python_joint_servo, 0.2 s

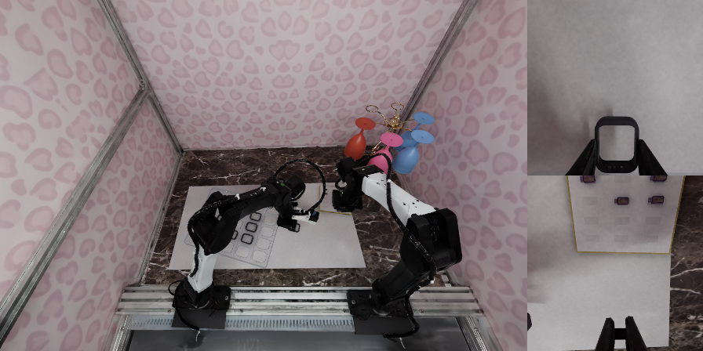R joints 16 96 74 -63 -2 23, 308 -209 109, 8 5 -100, -10 -99 -6, 12. L joints -45 117 87 -51 17 57, 261 -27 58, -12 -31 -94, -97 23 5, 37. Camera -117 36 887, 60 6 -79, 4 -100 -5
right.servo_j([0.283, 1.677, 1.297, -1.092, -0.027, 0.395])
right.gripper.move(0.012)
left.servo_j([-0.781, 2.045, 1.526, -0.896, 0.300, 0.988])
left.gripper.move(0.037)

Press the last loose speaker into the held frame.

right.servo_j([0.244, 1.703, 1.368, -1.173, -0.076, 0.360])
right.gripper.move(0.000)
left.servo_j([-0.799, 2.074, 1.536, -0.836, 0.276, 0.928])
left.gripper.move(0.033)
